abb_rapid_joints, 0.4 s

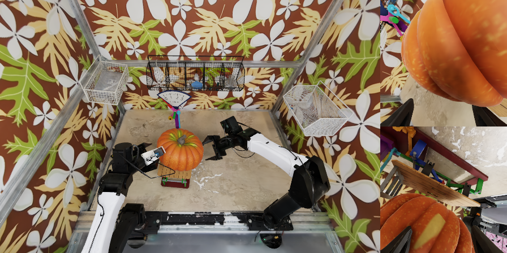R joints 32 93 72 -37 -38 107, 279 -10 189, 1 74 -67, -89 -29 -34, 75. L joints -2 39 42 -38 21 59, 244 235 238, 74 -39 -55, -67 -45 -59, 74. Camera -118 66 881, 63 0 -78, 0 -100 0
T_ROB_R: MoveAbsJ [31.8,92.7,71.8,-37.3,-38.4,106.6], vmax, fine, tool0;
T_ROB_R: g_MoveTo 74.7;
T_ROB_L: MoveAbsJ [-1.8,39.0,42.1,-37.8,21.3,58.8], vmax, fine, tool0;
T_ROB_L: g_MoveTo 74.4;

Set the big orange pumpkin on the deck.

T_ROB_R: MoveAbsJ [36.0,98.1,77.1,-25.5,-36.2,108.9], vmax, fine, tool0;
T_ROB_R: g_MoveTo 75.4;
T_ROB_L: MoveAbsJ [10.1,44.2,40.1,-42.8,37.3,71.3], vmax, fine, tool0;
T_ROB_L: g_MoveTo 75.1;
